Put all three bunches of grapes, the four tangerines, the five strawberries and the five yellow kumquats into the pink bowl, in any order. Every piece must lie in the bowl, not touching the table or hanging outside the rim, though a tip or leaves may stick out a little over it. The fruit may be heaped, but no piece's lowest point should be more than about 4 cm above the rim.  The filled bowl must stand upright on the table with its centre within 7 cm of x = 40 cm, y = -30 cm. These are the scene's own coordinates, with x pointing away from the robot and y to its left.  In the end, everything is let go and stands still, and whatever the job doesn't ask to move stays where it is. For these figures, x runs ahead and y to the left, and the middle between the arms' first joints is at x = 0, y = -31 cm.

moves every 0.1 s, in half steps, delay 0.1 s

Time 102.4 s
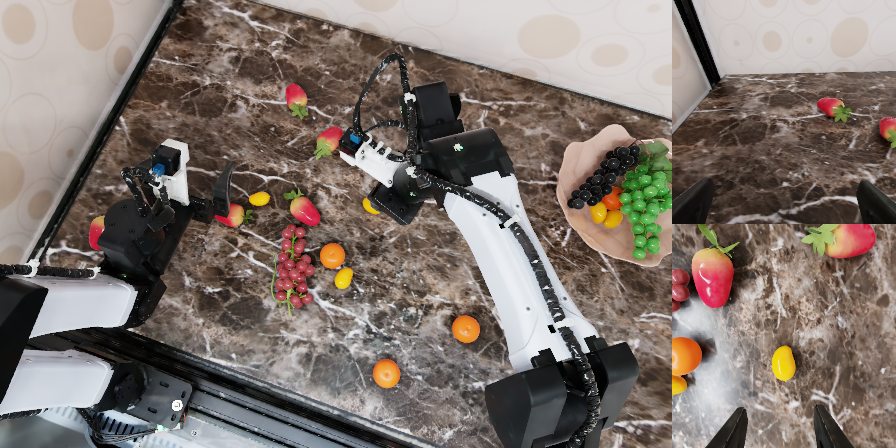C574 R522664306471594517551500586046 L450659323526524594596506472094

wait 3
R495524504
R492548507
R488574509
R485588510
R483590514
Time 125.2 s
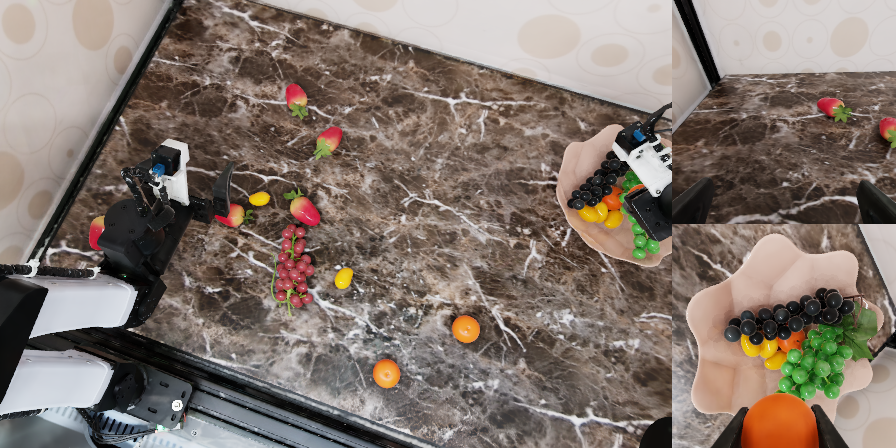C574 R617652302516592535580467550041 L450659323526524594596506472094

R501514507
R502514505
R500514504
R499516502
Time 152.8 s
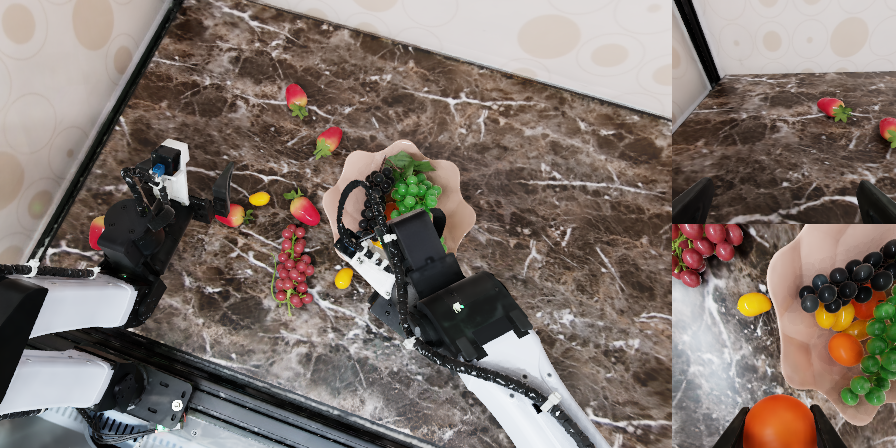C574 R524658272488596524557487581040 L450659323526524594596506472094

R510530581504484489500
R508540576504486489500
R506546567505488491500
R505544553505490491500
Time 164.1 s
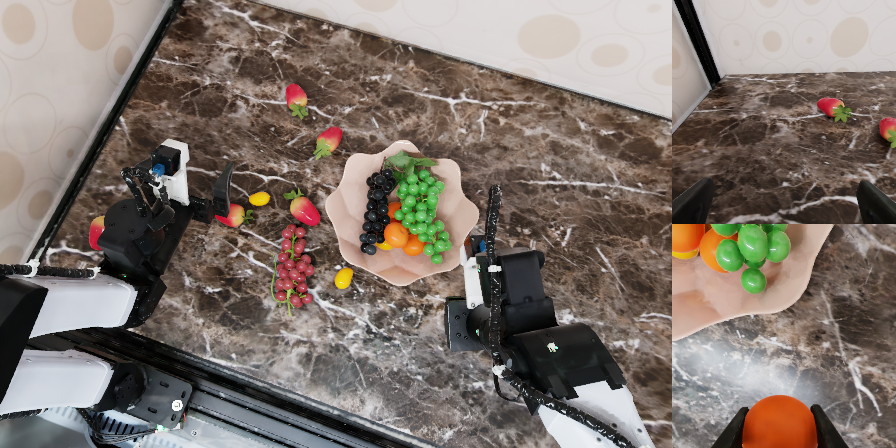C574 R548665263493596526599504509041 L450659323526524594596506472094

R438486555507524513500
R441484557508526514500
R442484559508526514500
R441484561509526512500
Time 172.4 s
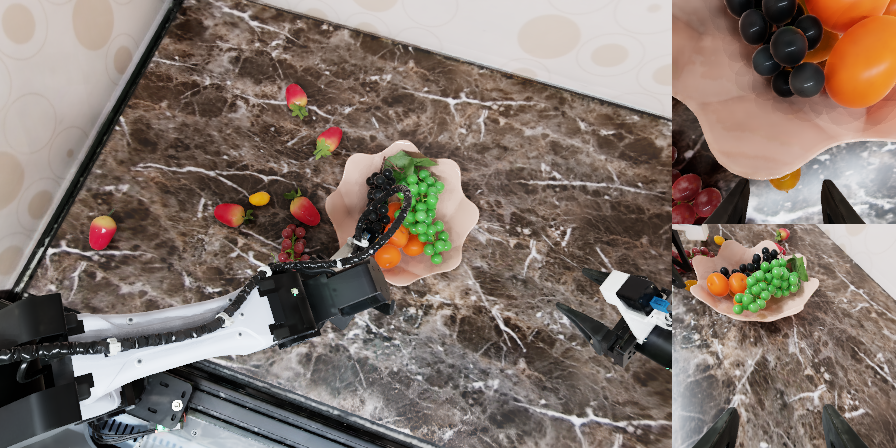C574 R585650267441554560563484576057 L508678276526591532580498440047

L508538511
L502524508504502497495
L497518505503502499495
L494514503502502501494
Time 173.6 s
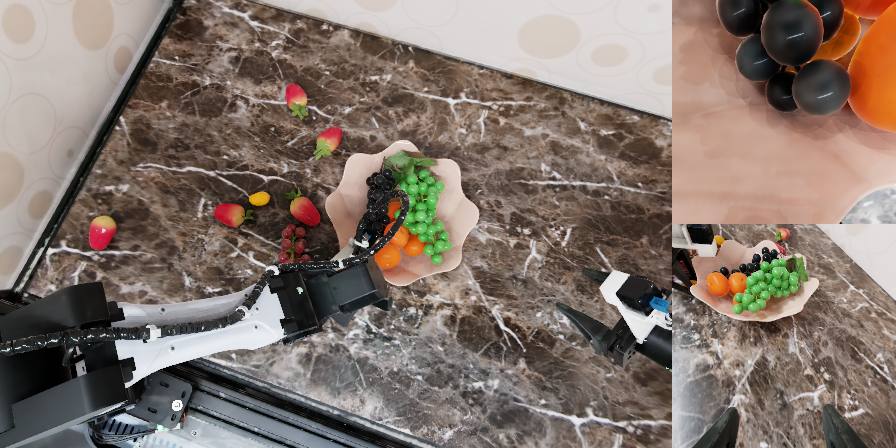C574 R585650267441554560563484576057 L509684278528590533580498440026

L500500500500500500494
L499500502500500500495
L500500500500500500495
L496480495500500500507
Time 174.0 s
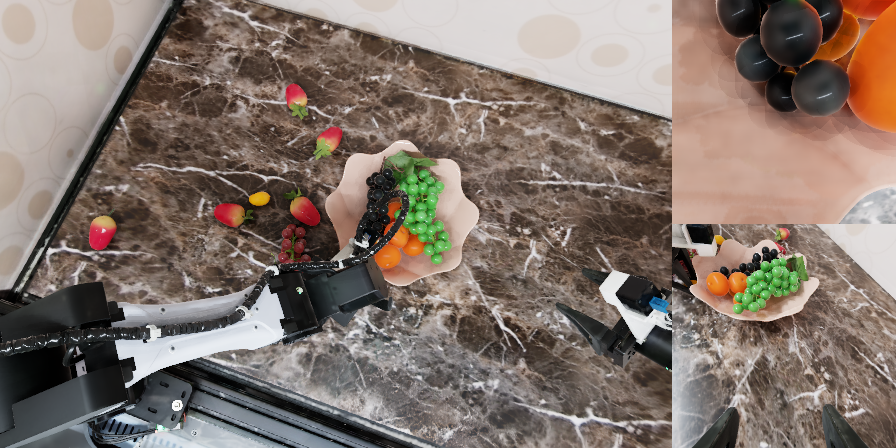C574 R585650267441554560563484576057 L509684278528590533580498440025

L491458491
L485426482
L481396476
L489408483
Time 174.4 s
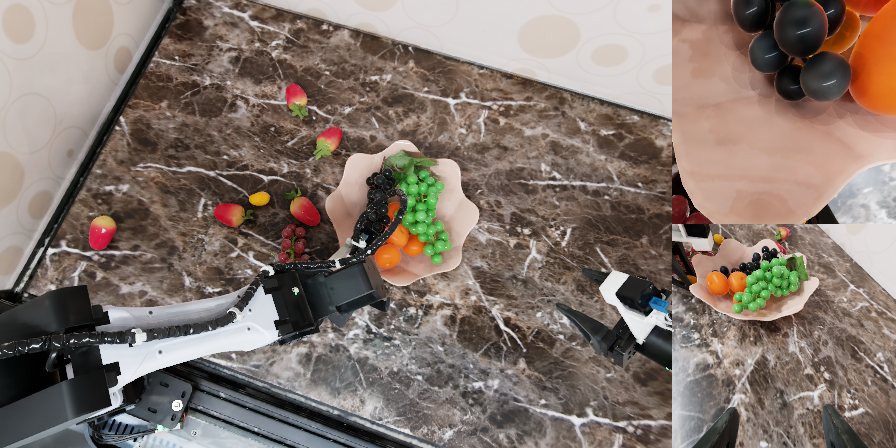C574 R585650267441554560563484576057 L507681277527591533580498440025

L498436487
L498470492
L498482492
L503480495
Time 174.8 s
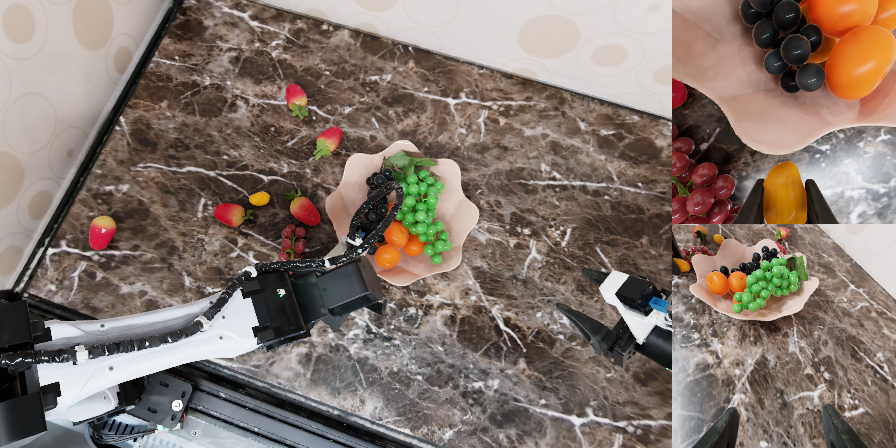C574 R585650267441554560563484576057 L506673275527590533579498439025

L505478496
L508478498
L508480502
L505484503
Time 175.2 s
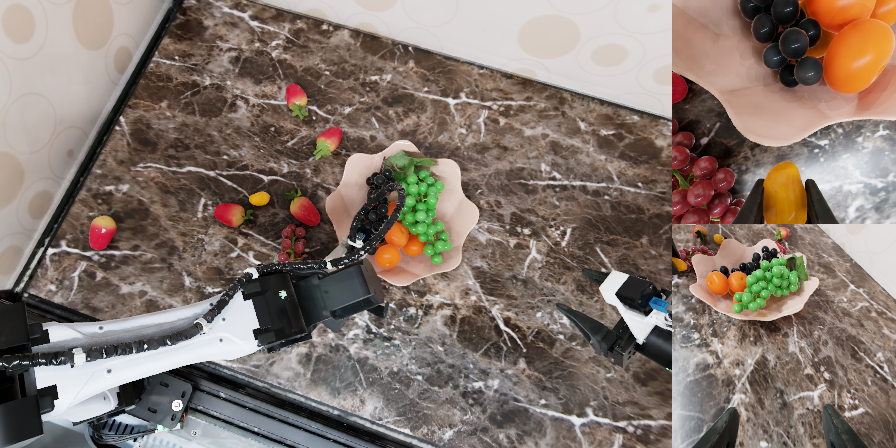C574 R585650267441554560563484576057 L506672275527591532580498440025

L503490504
L500496500
hold
hold
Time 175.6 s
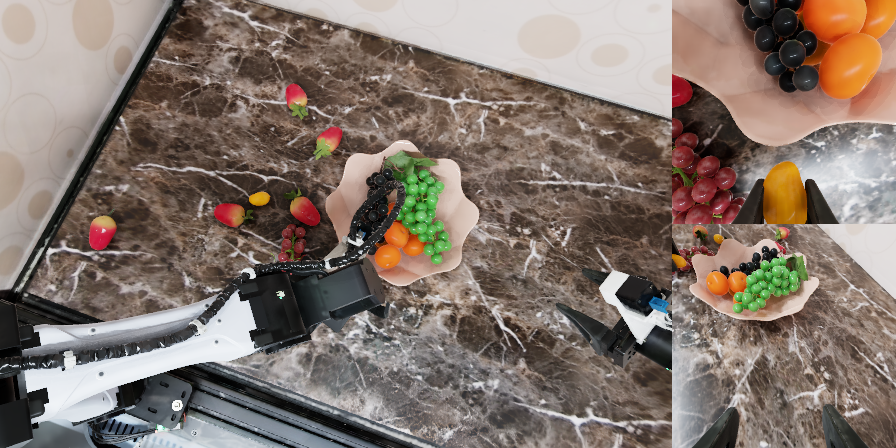C574 R585650267441554560563484576057 L506671275527590533580498440025

L504476509500504500500
L508452518501508498500
L515436538501518498500
L515438552501528498500
L514466565501538503500
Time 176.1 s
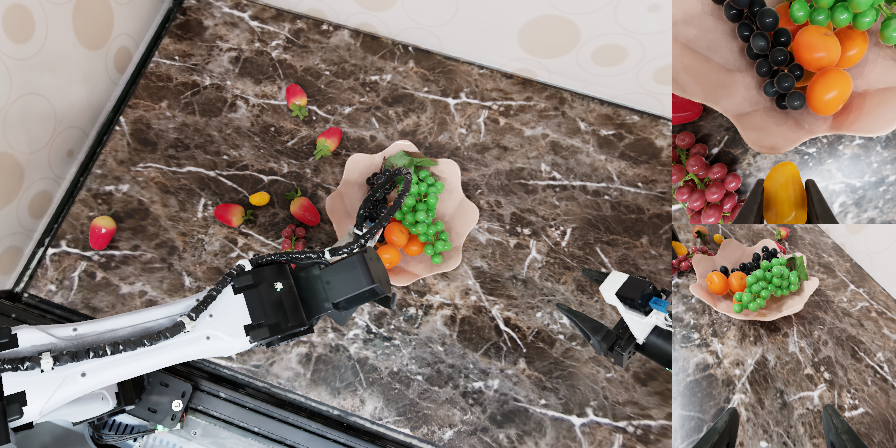C574 R585650267441554560563484576057 L509663279531589534578497438025

L517494564500546504500
L524526559499550506500
L526550551497548505500
L528552536498540503500
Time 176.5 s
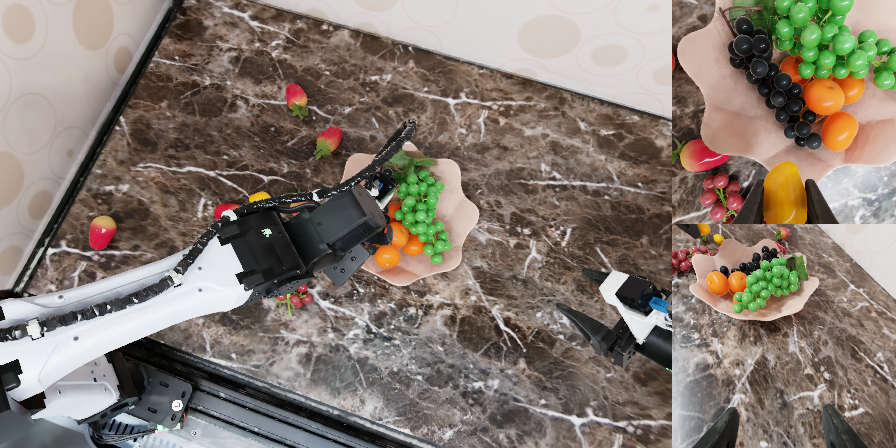C574 R585650267441554560563484576057 L510659290535588531568499427025

L528546524499532497500
L531536519501524494500
L527536517502518492500
L521540516499514493500
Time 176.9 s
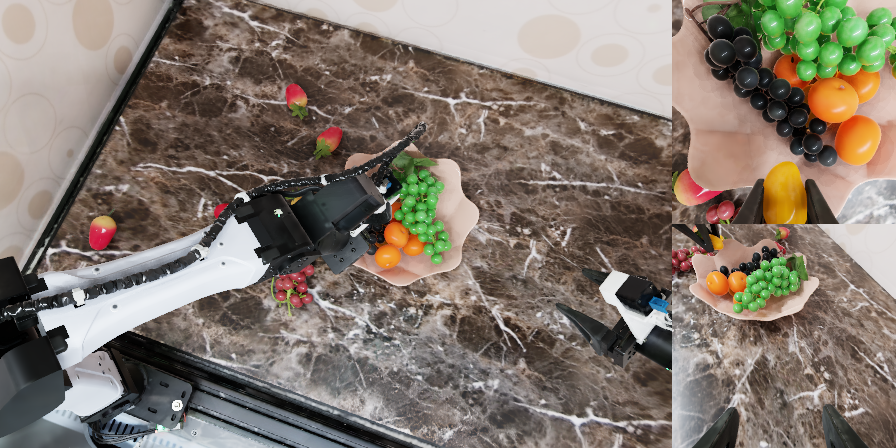C574 R585650267441554560563484576057 L512664293537589526558500419025

L516540513498512495500
L509544509497510496500
L504548505497508498500
L502552501496506500500
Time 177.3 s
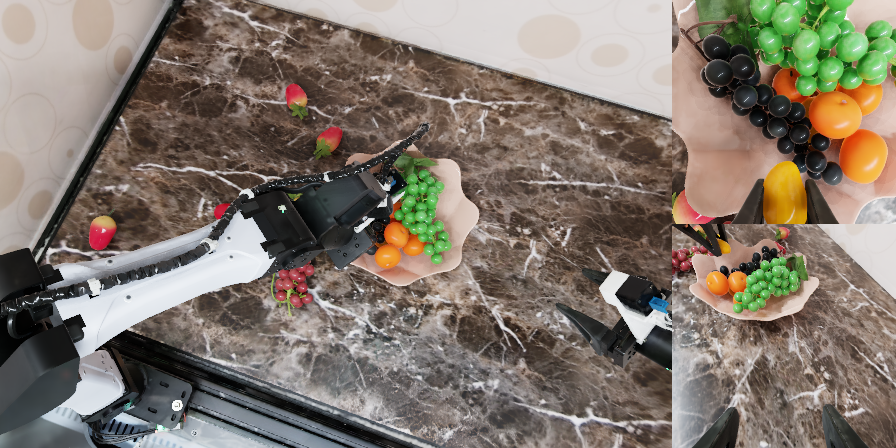C574 R585650267441554560563484576057 L514666296540588526555500417025

L502554501496506500500
L500548500496506500500
L500540500496506500517
L500534500496504500517
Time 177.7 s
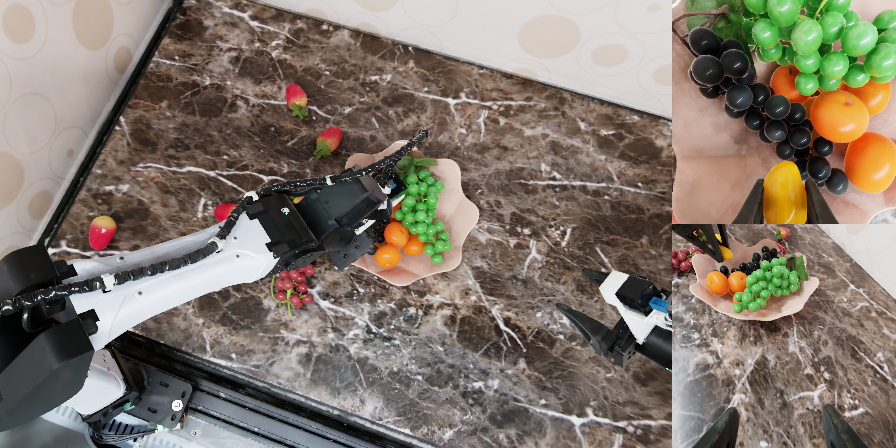C574 R585650267441554560563484576057 L514668296540588526555500416031

L498532499496504500510
L498534499496504500500
L498534499496504500500
L498530499
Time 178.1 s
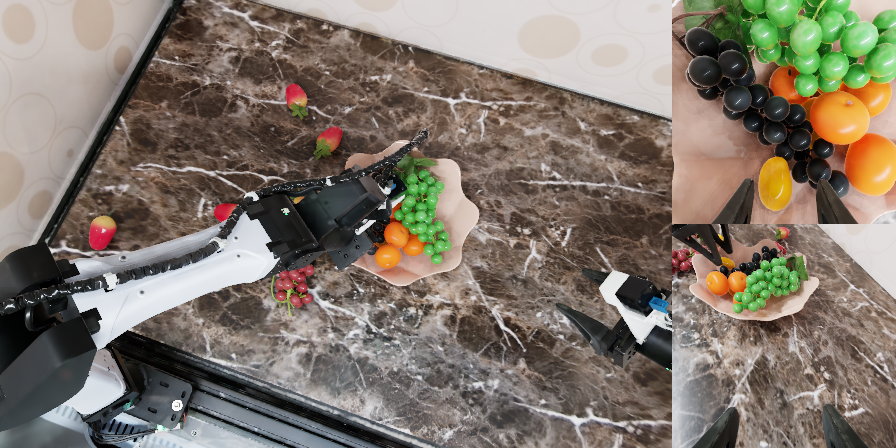C574 R585650267441554560563484576057 L514670296541588526554499416041

L498518499
L495514497
L493512496
L492512498
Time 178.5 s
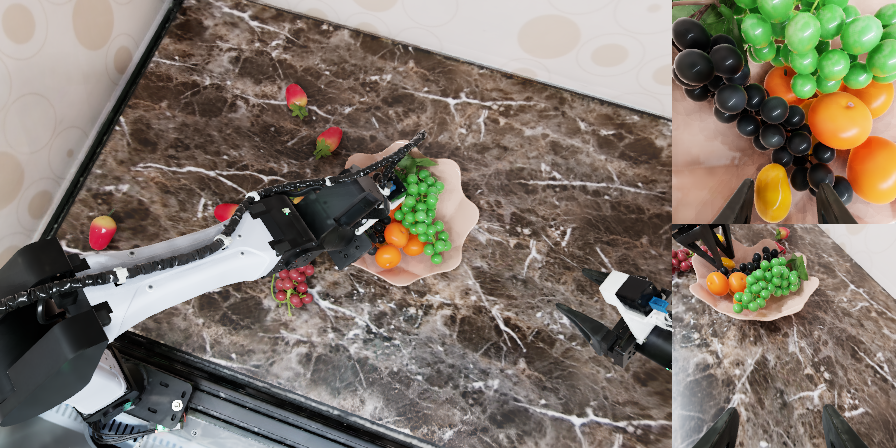C574 R585650267441554560563484576057 L515671296543587524553498415041

L492510498
L490510497497500505500
L490508497497498505500
L490508497497498505500
L490508497
L490508497
L492508498
L492508498
L492508498
L492506498
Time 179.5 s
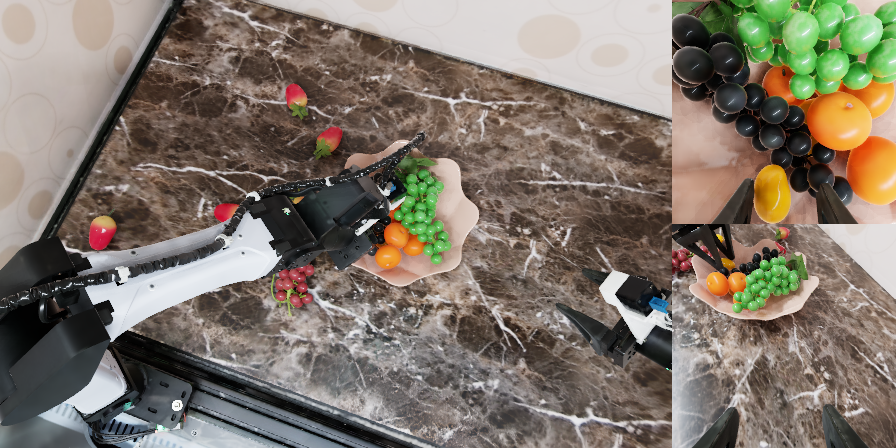C574 R585650267441554560563484576057 L515672296543587523552497415041

L492506498
L496504500
L496502503
L500500504
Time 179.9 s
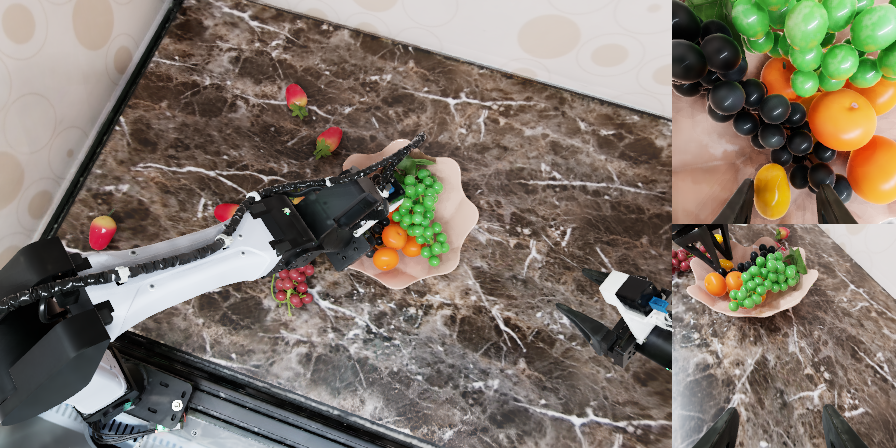C574 R585650267441554560563484576057 L514672295541588522552497415041

L502498505
L503498506
L505498507
L505496507
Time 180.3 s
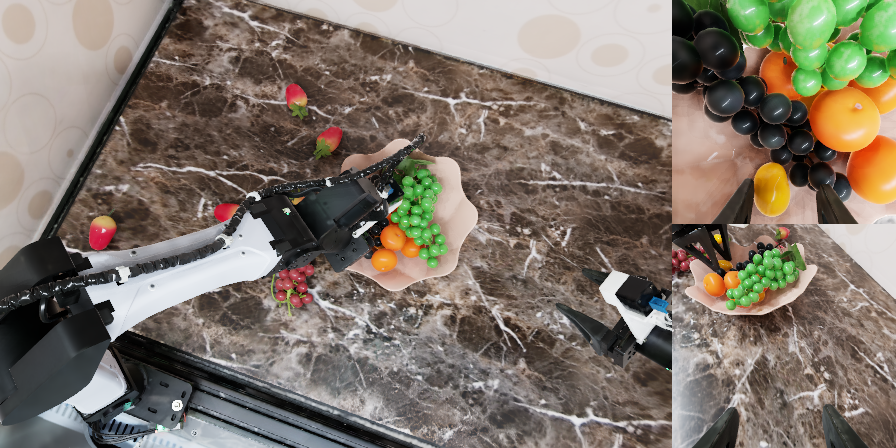C574 R585650267441554560563484576057 L514673294540589521552497415041

L505496507
L505470512
L503444515
L498422533505496496500
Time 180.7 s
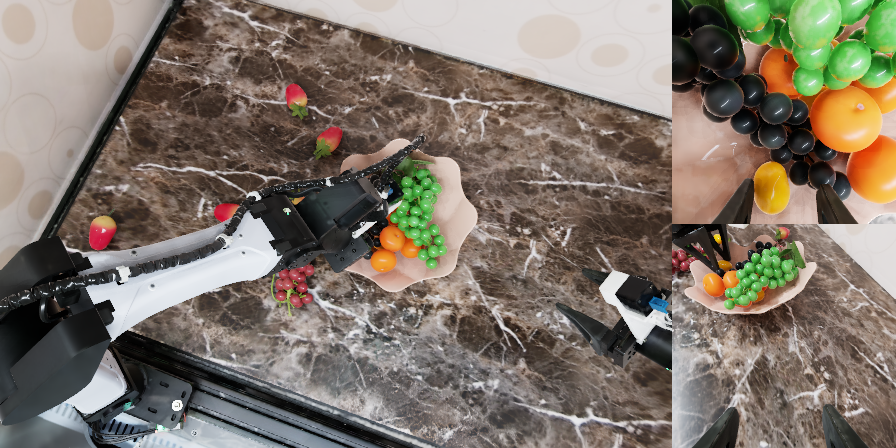C574 R585650267441554560563484576057 L513673294539590521553497415041

L499402547507496492500
L503400565509498489500
L506404576510498485500
L506424581509500484508
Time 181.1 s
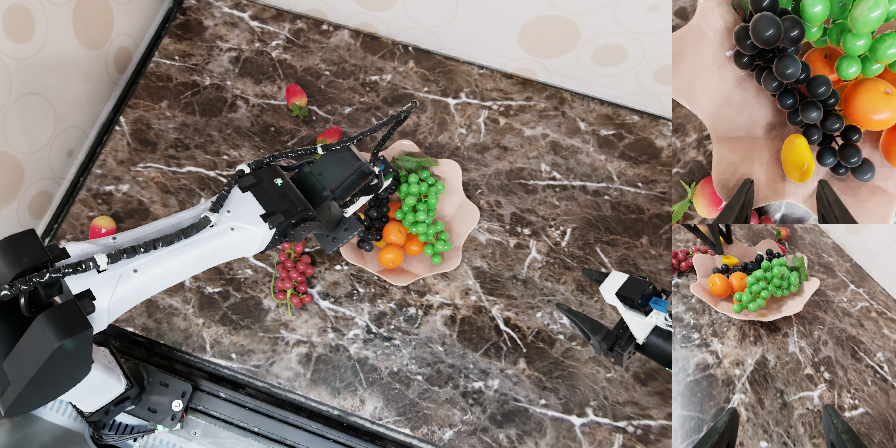C574 R585650267441554560563484576057 L508666302532592522558499419041

L503446582508500486508
L505458583508502486511
L509458583509504484507
L514456586511504481509
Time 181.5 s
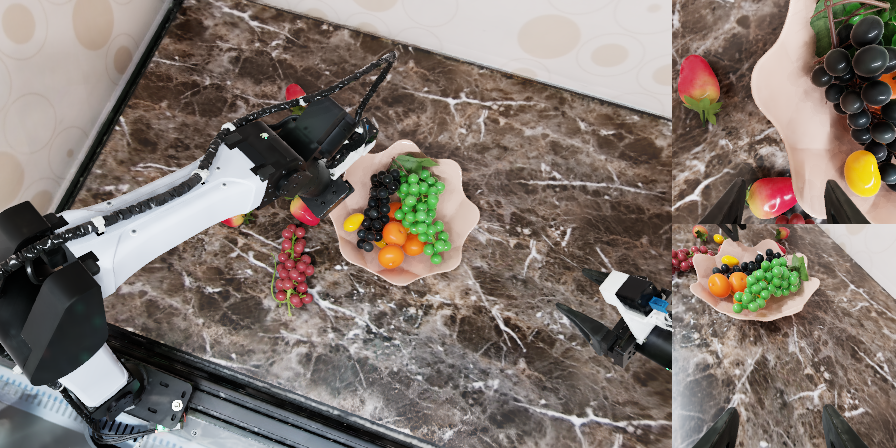C574 R585650267441554560563484576057 L502666314528593522563500423053

L515456588512504482505
L524452564513506480500
L527454558513506480500
L529454555513506480500
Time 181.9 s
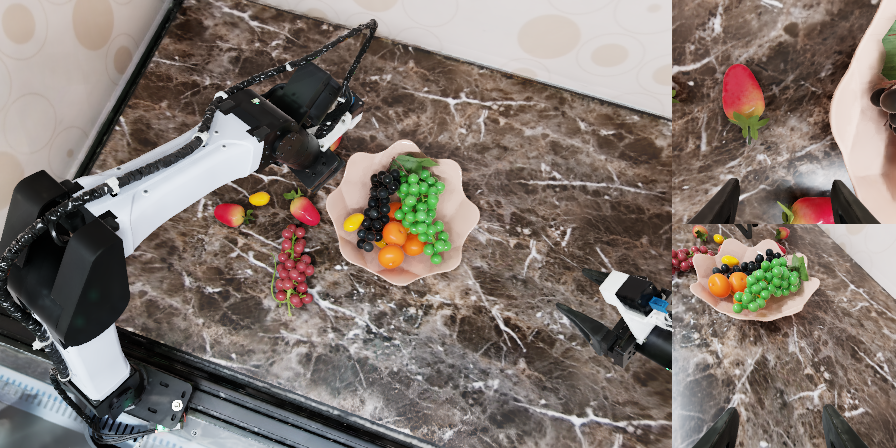C574 R585650267441554560563484576057 L497669325526594522566500425060

L530454562514506478500
L531452551514506478500
L529450546515506481500
L536448543516508479500
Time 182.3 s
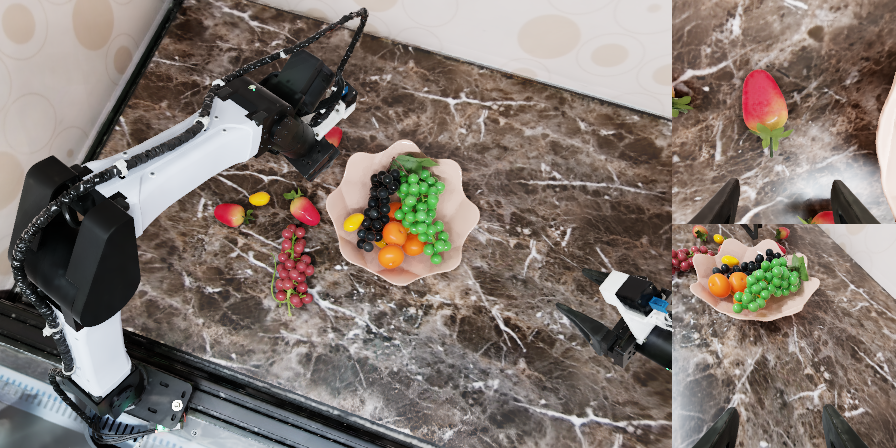C574 R585650267441554560563484576058 L495671330525594522568499426060

L538448544516508479500
L534450542516506479500
L534448542516506479500
L537448541516506479500
